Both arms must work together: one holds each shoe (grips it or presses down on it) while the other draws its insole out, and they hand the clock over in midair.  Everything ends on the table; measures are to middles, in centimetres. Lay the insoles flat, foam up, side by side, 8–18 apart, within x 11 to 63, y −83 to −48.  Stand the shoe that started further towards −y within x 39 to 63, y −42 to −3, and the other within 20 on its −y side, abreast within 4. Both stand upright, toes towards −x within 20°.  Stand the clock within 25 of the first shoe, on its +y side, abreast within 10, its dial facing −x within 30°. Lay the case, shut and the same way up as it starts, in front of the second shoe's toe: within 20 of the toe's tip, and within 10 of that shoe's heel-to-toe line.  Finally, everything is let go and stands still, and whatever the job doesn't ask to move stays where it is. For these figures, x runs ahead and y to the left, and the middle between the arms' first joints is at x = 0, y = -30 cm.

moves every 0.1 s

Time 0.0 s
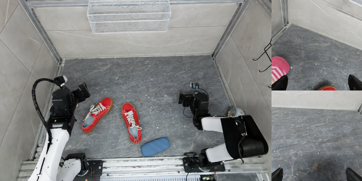C558 R579703377501539592600497500093 L427668363492540591592469522094

R487515490488493503494 L508517485488497498492
R474531480477486505494 L516534470477495497492
R461525477472481508485 L535534459471497497480
R452511479473477511487 L545523455472499498484
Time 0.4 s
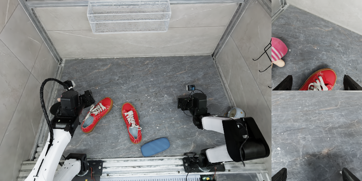C558 R573710372489556582599501512079 L438678356496558582592471526076

R445496479473475513480 L551512454474500498475
R443493474471475514486 L551512453474500499483
R439493468467473514479 L550516452473499501476
R437493462464472514485 L550518452473498502484
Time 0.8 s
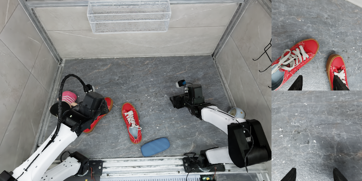C558 R557705369463571560592518535052 L461681344507576564594474522044

R435491460460471514477 L550514451476498504478
R435491457458470515484 L550510452479497504485
R435488455456469516475 L551510453481497506478
R436483454456469517482 L551512454482496507485
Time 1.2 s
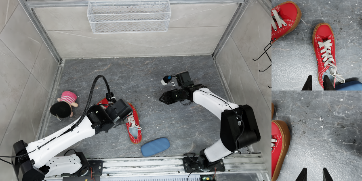C558 R537700363442579519576544548020 L484685329509589544596481520016

R435480455457470517481 L548520459482495510491
R434478455458470517490 L546527462483495512500
R436483455461472516500 L536530471485494512500
R438487457465474514500 L527529477488495512500
